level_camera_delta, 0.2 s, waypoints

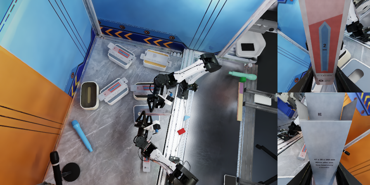R 89 1029 195, -21 1 -98, -70 -70 15, 48. L 45 1071 186, 20 2 98, 69 70 -16, 48. Camera 1299, 0 96 29, 100 0 0

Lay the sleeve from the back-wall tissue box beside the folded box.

R500500500500500500514 L500500500500500500491
